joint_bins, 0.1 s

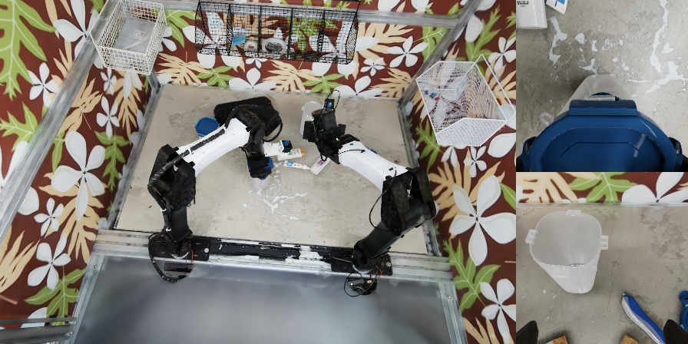R joints 27 95 65 -11 28 18, 440 -160 158, 80 -10 -59, -8 -99 6, 93. L joints -40 104 92 -70 5 33, 275 58 139, 4 -15 -99, -96 -29 0, 93. Camera -178 43 944, 47 2 -88, 7 -100 2

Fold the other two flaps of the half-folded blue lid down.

128 128 128 128 128 128 255 128 128 128 128 128 128 239
